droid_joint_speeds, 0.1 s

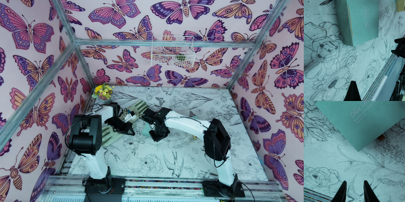R joints 54 121 100 -68 1 23, 238 30 79, 1 2 -100, 53 -85 -1, 30. L joints -1 103 63 -59 41 26, 268 185 70, -15 -66 -73, -33 -67 67, 0. Camera -120 68 861, 64 1 -77, 2 -100 1

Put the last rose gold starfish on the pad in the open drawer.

[0.03, 0.13, -0.23, 0.33, 0.01, -0.07, 0.68, 0.05, 0.01, 0.02, -0.05, -0.02, 0.06, 1.00]
